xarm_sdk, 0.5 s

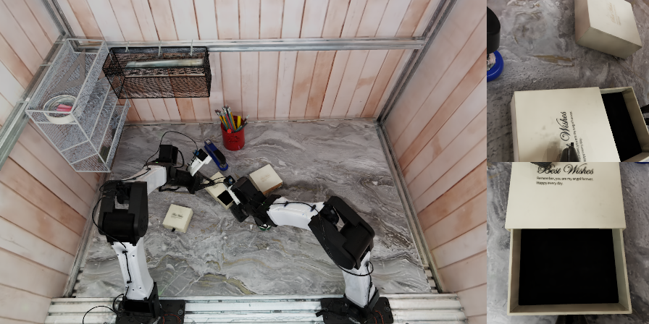R 344 48 26, 47 41 -78, 66 -75 1, 8. L 419 143 50, 16 -80 -58, -77 -47 44, 0. Camera -105 7 968, 56 1 -83, -1 -100 -2
right.set_servo_cartesian([344.4, 48.2, 26.5, 179.4, -38.5, 42.0])
right.set_gripper_position(73)
left.set_servo_cartesian([418.9, 143.0, 50.1, 142.7, -43.4, -31.0])
left.set_gripper_position(0)

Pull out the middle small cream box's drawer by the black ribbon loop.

right.set_servo_cartesian([344.3, 47.7, 27.4, 180.0, -38.3, 42.0])
right.set_gripper_position(240)
left.set_servo_cartesian([418.7, 146.2, 36.6, 145.8, -40.4, -31.9])
